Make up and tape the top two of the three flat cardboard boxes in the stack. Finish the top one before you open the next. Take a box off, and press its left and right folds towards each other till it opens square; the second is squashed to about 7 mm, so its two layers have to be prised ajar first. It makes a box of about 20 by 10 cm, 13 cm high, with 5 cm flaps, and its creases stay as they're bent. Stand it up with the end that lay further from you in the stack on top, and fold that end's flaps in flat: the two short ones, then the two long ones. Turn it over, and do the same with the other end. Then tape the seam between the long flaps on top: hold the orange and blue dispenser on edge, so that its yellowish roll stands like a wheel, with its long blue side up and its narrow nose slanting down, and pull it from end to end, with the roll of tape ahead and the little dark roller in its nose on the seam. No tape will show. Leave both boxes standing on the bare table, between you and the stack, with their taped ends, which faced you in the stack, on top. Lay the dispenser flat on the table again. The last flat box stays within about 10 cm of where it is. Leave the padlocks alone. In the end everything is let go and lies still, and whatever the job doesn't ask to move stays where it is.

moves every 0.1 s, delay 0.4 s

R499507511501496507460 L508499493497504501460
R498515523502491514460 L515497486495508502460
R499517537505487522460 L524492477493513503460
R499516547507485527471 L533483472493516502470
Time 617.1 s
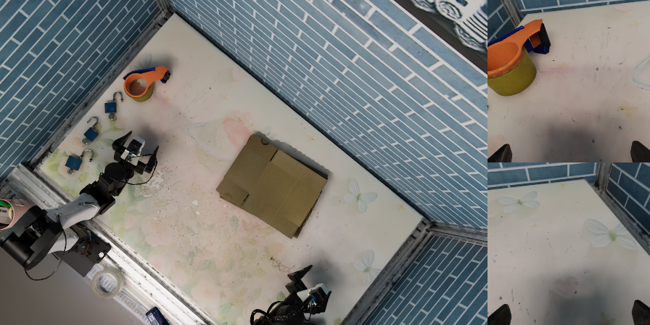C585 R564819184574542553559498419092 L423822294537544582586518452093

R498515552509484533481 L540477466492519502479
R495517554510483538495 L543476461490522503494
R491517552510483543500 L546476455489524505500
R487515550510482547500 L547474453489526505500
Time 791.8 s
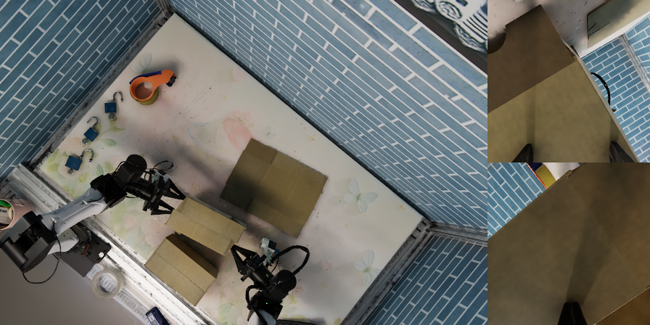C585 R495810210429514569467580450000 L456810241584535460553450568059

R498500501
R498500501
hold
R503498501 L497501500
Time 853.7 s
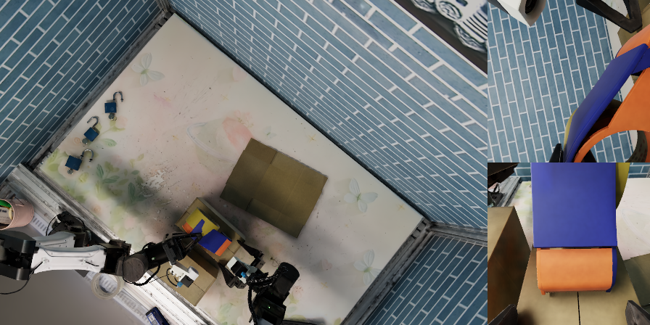C585 R493802207430537560565500576082 L474779223591507541486598515014

R504509500497502497500 L478514515502504506490
R504509500497502497500 L477515516502504506490
R504510500497502497500 L477515515501505506490
R505510500497502497500 L477516515501505507490
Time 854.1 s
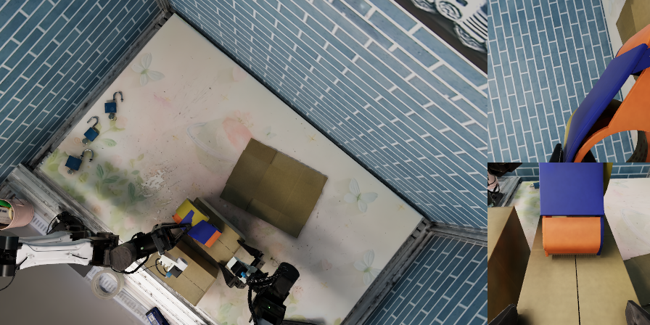C585 R493802207430537561565500576082 L467779230591506540486598515014

R505510500497502497500 L478516514501505507490
R505510500497502497500 L478517513501505507490
R504510500497502496500 L478517513500505506490
R504510499497502496500 L477516514499505505490
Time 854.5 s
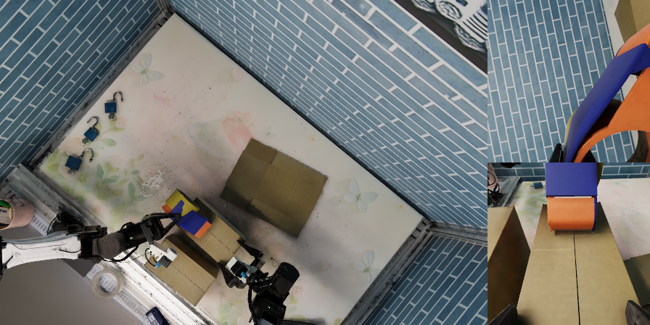C585 R493802207429537561565500576082 L459779236591506540486598516014

R505510499497502496500 L480519511499504506490
R505510499497502496500 L484521509498503507490
R504510498496502497500 L491500502498503506490
R503511497495502497500 L496480499499502505490
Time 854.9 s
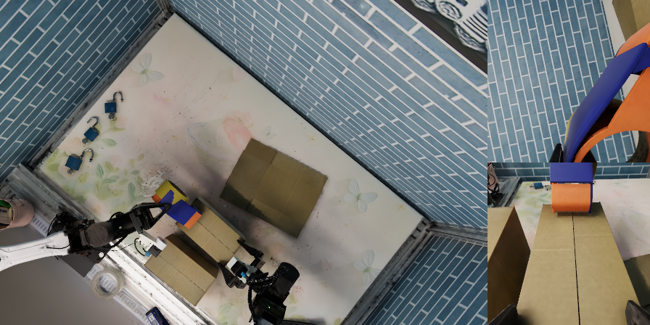C585 R493802207429537561565500576082 L452779243591506540486598516014

R505496497496502497500 L499463495499503503490
R507481496497502496500 L500451494501503499490
R508475497498502496500 L500446494502503495490
R505471498499501497500 L500438494503503490490
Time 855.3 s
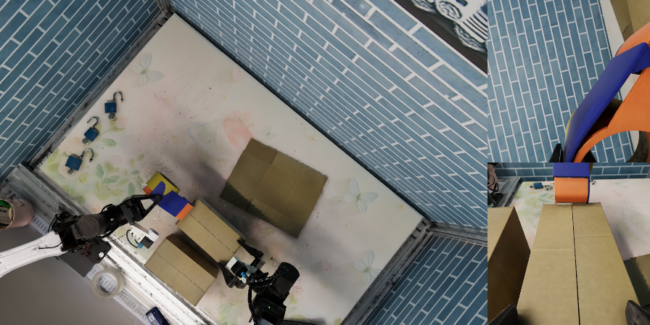C585 R493802207429537561565500576082 L446780249590510543483597515014

R503473498 L502437498504502487490
R501475499503500499500 L505428501506500481490
R501479500504500500500 L506424501508500477490
R501479501505500500500 L506423500508501474490
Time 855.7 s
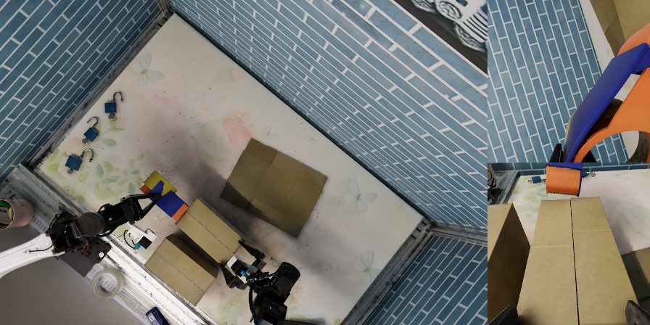C585 R494802206431542559566502575082 L446779249587525542468594510014

R502478503506499499500 L506423499509502473490
R502478503507499499500 L507421498509502472490
R502480503506499499500 L508421497509503472490
R500487501505499500500 L508421497509503472490
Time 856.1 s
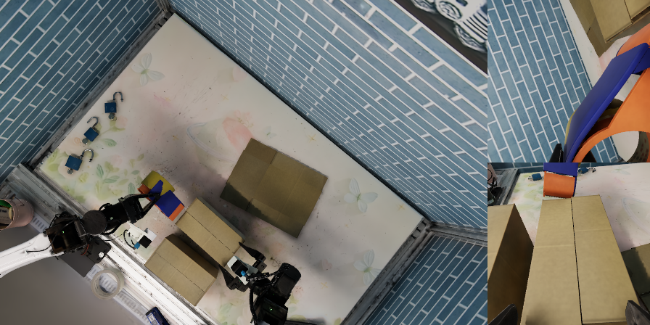C585 R494800205432544558566505575082 L445781249584534543459591507014

R498493500503499501500 L508421498509503472490
R498497500 L508421497509503472490
R498498500 L507425497508503473490
L506435497507503475490
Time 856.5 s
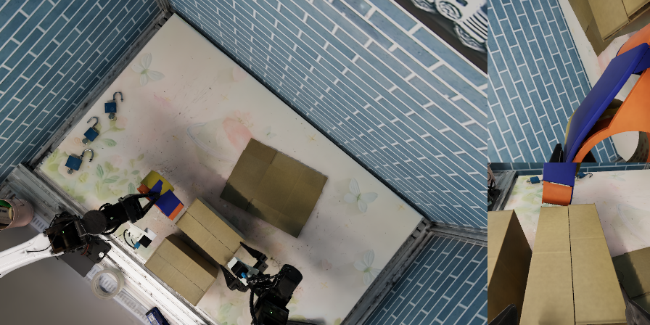C585 R495796206433544560567500575082 L444781250583535543458591507014

L506449498506502479490
L506463499505501483490
L505470500504501487490
L504475501504500489490
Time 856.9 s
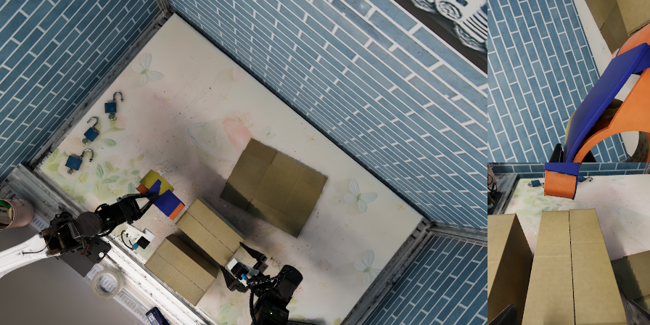C585 R495795206432542560566500575082 L445772249586527543466593510014

L503479501504500491490
L502483501503500493490
L502487501502500495490
L501493501502500497490
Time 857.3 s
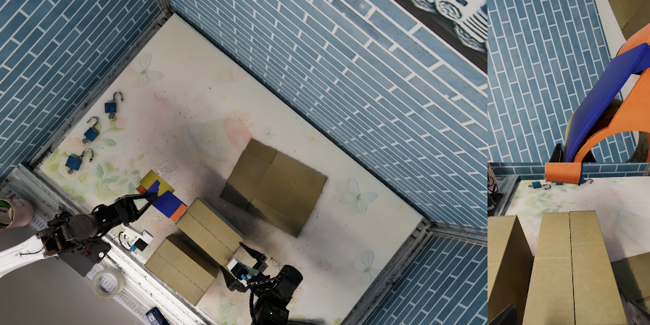C585 R495795206432541560566500575082 L446766249589518542475596512014

L501496501
hold
hold
L500503500
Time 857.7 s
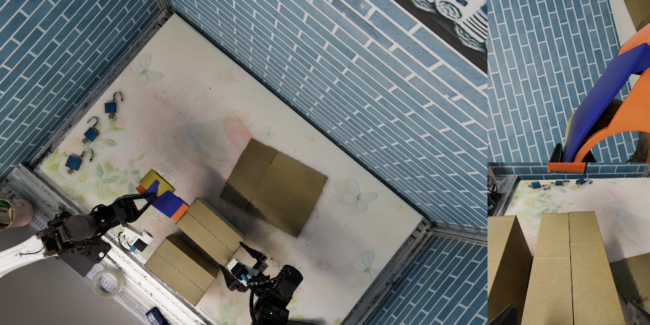C585 R495795206432541560566499575082 L447762249590512543481597514014

L500503500
L500502500
L500502500
L500502500
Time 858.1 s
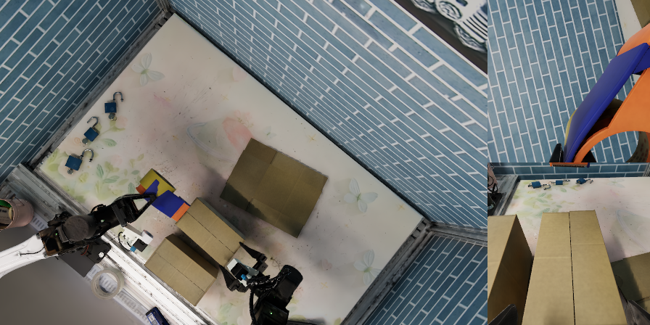C585 R495795206432541560566499575082 L447761249590510543482597515014

L500502500
L500502500
hold
L504507507491498503490
L508512515482497504490
L512513532471492506490
L512513545464486506490
L511514557460481506490
L509518561457478505490
L502527566456476504490
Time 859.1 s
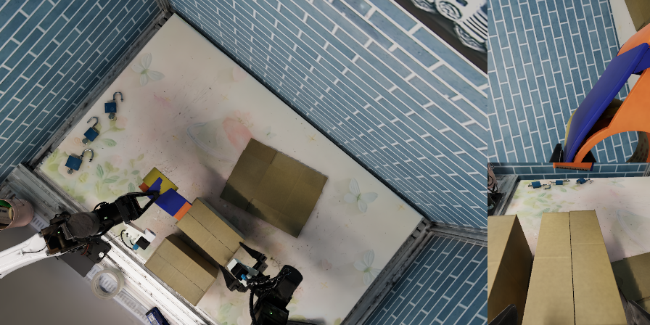C585 R495795206432541560566499575082 L449762252589515543479598507014

L496533567455474503490
L488540565456472501490
L483543563457471500490
L479545556459472499490
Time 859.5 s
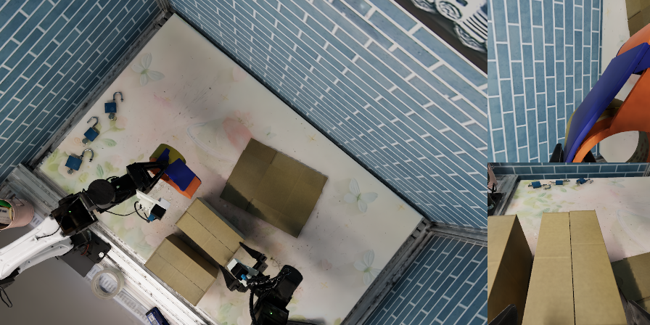C585 R495795206432541560566499575082 L454762273578535552478593470014

L478545552461473499490
L475547545463474498490
L473548541465474497490
L468551536465473497490
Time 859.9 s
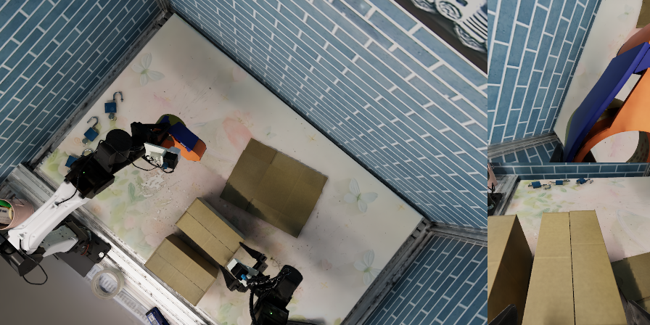C585 R495795206432541560566499575082 L453771299562556555493574433014

L464553534465472497490
L460555530465471497490
L457557526465471496490
L454560520465470496490
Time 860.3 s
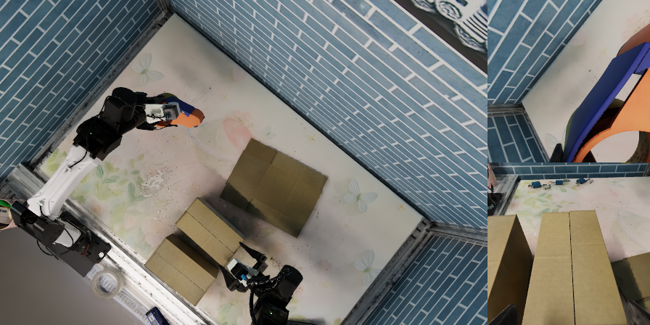C585 R495795206432541560566499575082 L446782320549570552517550415014

L452561517465470495490
L452562514468471496490
L452561514471472497490
L467553505480482498490
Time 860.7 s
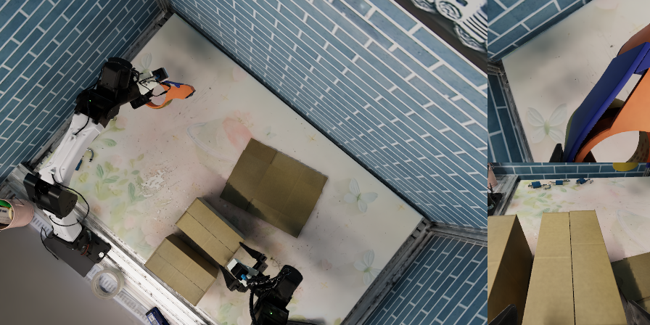C585 R495795206432541560566499575082 L434796336538581545545526415014

L482544497489491500490
L494536486492497500490
L501534484494500500490
L502524484495500500490
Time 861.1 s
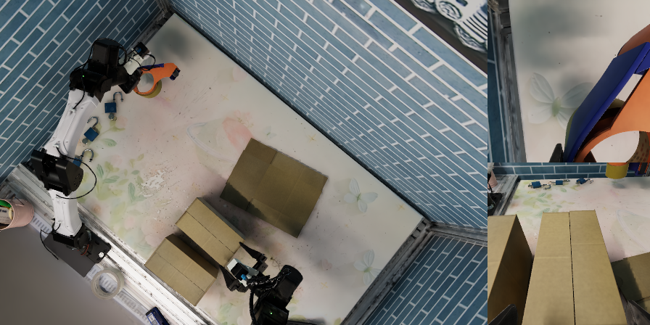C585 R495795206432541560566499575082 L419813349530588537570506429014

L502515485495500500490
L502507485495500500490
L501505484494501501490
L501505482494501501490
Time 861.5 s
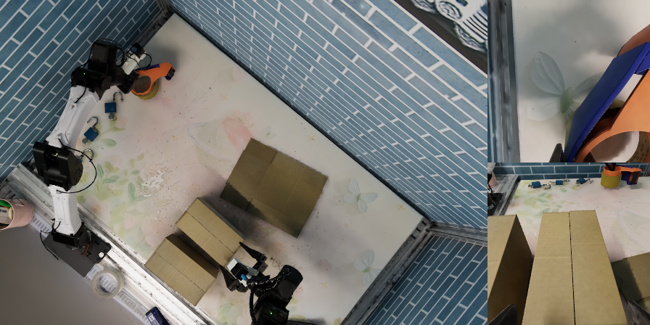C585 R495795206432541560566499575082 L414825349528590534574503432014

L501506482493501501490
L501506482493501501490
L501506482493501501490
L501506482493501501490
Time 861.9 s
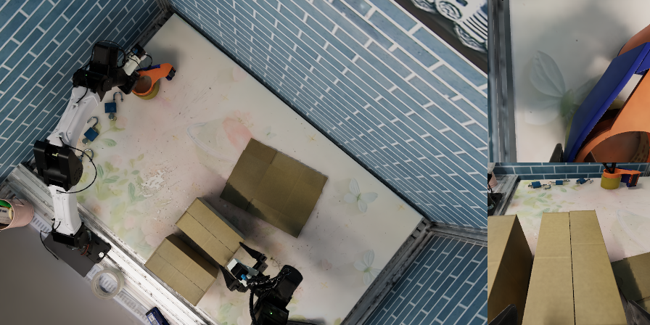C585 R495795206432541560566499575082 L414826350528590535574503433014

L501506482493501501490
L500504483494500501490
L499501487495500500490
L499497493
L499496497
L499496500
L499496501
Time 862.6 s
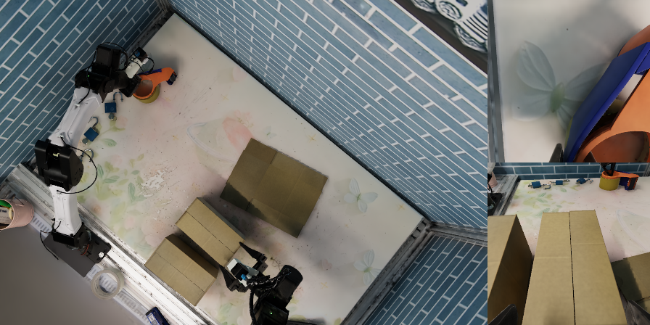C585 R495795206432541560566499575082 L415828346527591530573501432014

L499496502
L500497502
L499498502
L499500502
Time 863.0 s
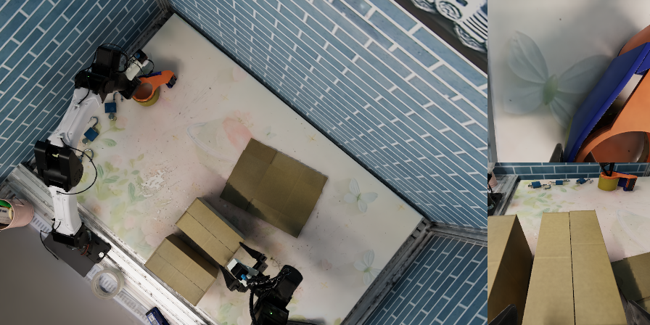C585 R495795206432541560566499575082 L415828344527592528573499432014

L500500502
hold
hold
L500500502
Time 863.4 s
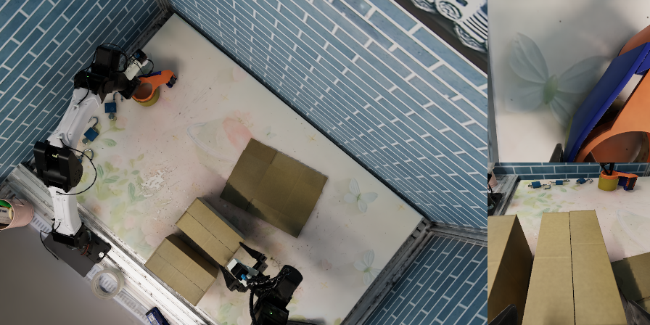C585 R495795206432541560566499575082 L415828344528592528573499432014

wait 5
L500501500500500501539
L499501498499500501539
L498483497500500501528
L497466496
L496460493
L496460491498500502500
R500501497499499500500 L495452486497500501500
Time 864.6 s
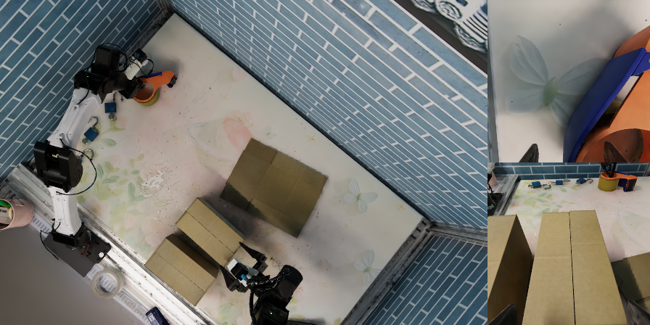C585 R495795206432541560566499575082 L415827345528592529573499432051

R500501495 L495444485497501501500
R506504489497498500500 L506446477502504498500
R513505485495497499500 L517453469506507495500
R521503481495496498500 L520467453505508494500
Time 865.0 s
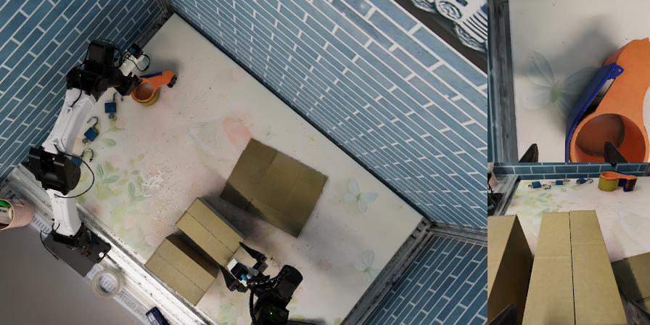C585 R495795206432541560566500575082 L416814345529590532573500432051

R525501480495495496500 L526472450507510492500
R525499477496495496500 L524478448508510492528
R523497475496495496500 L520481448509510491528
R522497475496495497500 L515488447509510491515
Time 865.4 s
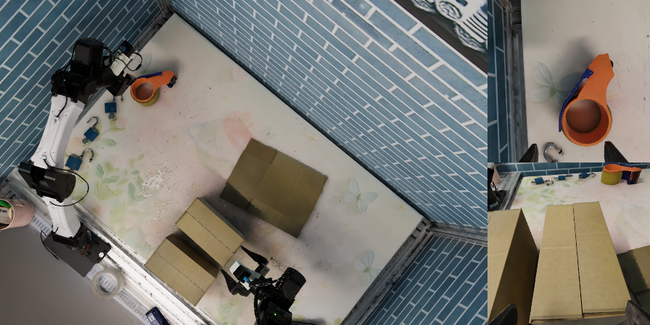C585 R497796203431544558566503575082 L417795339534587536572501430051

R522496476496495497500 L513493445509510491500
R521497478496495498500 L510500448508509492500
R520497480497495499500 L508505451507508493500
R515497483497496499500 L506509462506507494500
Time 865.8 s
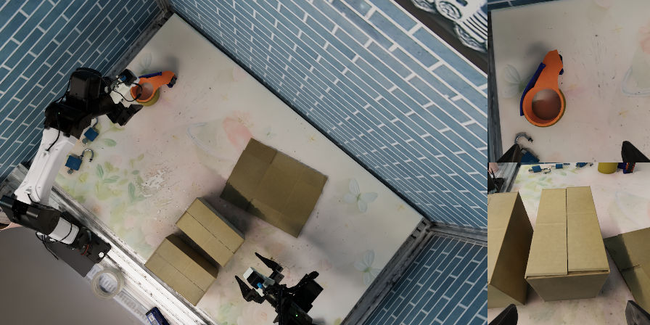C585 R507795198433549556565502576082 L423787318545581538564500423079

R512496485498497499500 L505512470504506496500
R507494489499497500500 L504512482502504497500
R506493492 L503512487501503499500
R503494495499498502500 L502512493
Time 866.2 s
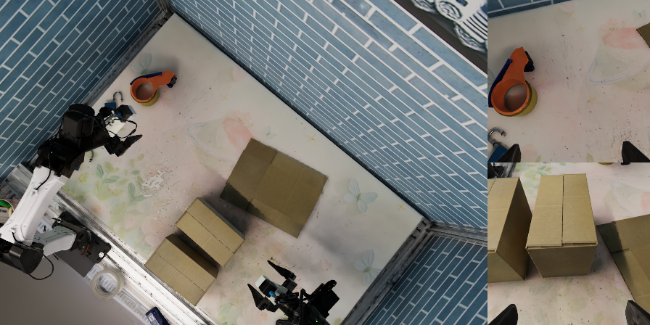C585 R516794192435552555565500576082 L424785298556573539557501418079

R502496496499499502500 L502513495
R501497496 L503513499
R501498497 L503514500498501501500
R501498498 L503512501
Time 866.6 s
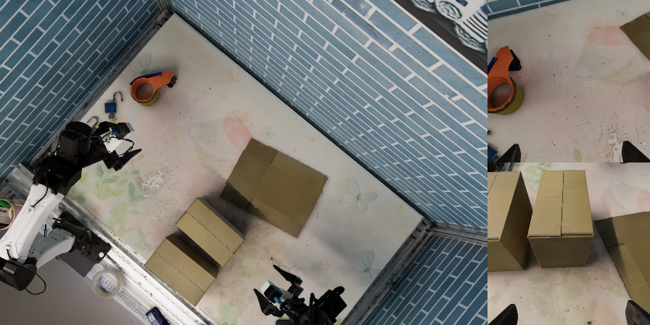C585 R520792190436554555564498577082 L423787290560570540554502416079

R500498498 L503511501
R500498498 L503510502
R500499498 L502509502
L502509502
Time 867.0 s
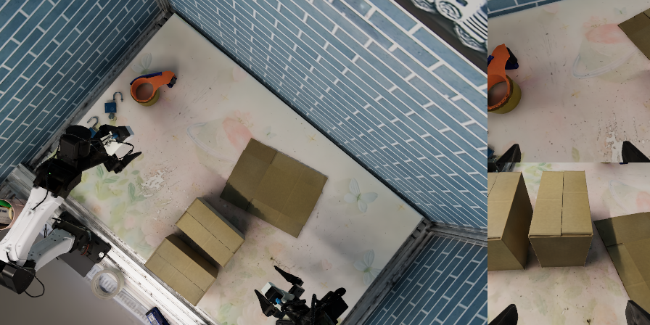C585 R520791189436554555564497577082 L423788288560569540553502415079

L502509502
L502509502
L502509501
L501508501
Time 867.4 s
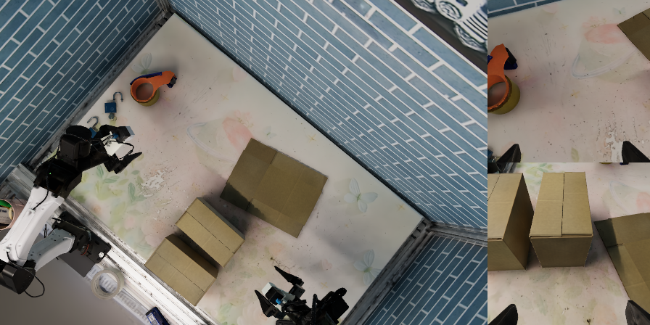C585 R520791189435553554563498577082 L423789288561569539553502415079

L500505501
L500502501
hold
hold
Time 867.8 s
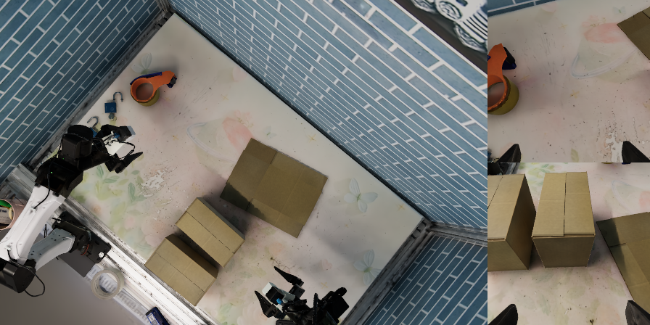C585 R520791189434553553563500578082 L424790289561570538553501415079

hold
hold
hold
hold
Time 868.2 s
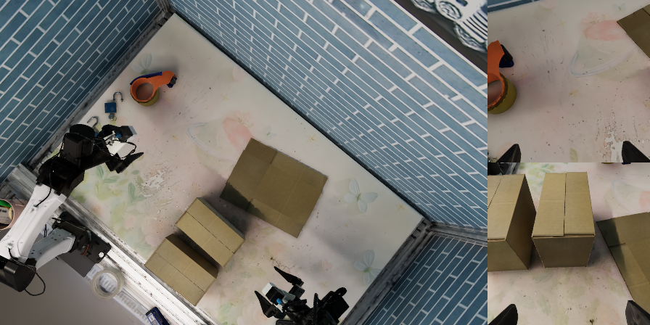C585 R520791189434553554563500578082 L424791289560570538552501415079

hold
hold
hold
hold
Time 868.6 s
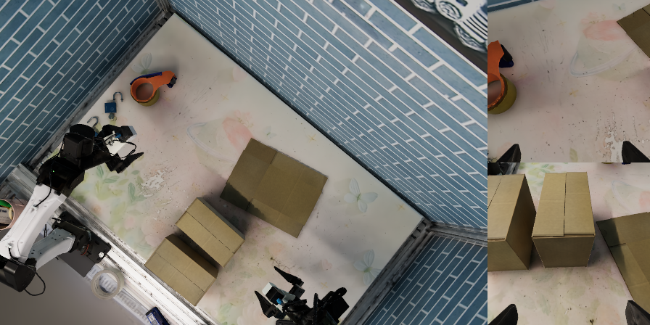C585 R520791189434553554563500578082 L424791289560570538552501415079

hold
hold
hold
hold
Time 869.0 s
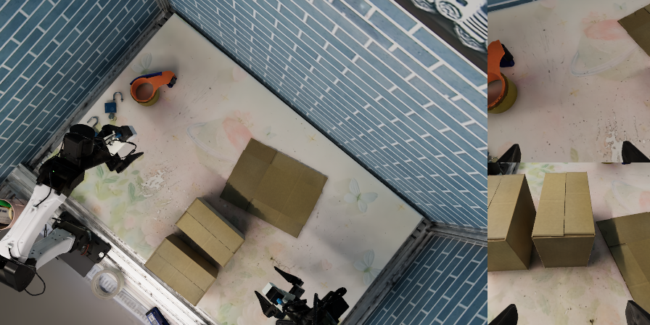C585 R520791189434553553563500578082 L424791289560570538553501415079

done
